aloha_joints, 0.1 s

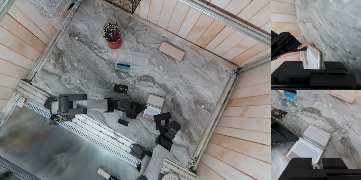R joints -6 64 21 -11 -31 -37, 238 -265 22, 56 46 -69, 64 -76 2, 0. L joints -59 122 54 38 18 99, 260 -155 23, 16 -87 -47, -9 46 -88, 13. Camera 188 -124 1182, 12 6 -99, 47 -88 0
[-1.037, 2.128, 0.943, 0.668, 0.308, 1.736, 0.18, -0.111, 1.109, 0.363, -0.192, -0.540, -0.637, 0.00]

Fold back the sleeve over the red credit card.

[-1.037, 2.130, 0.951, 0.665, 0.320, 1.732, 0.17, -0.105, 1.112, 0.363, -0.218, -0.525, -0.619, 0.00]
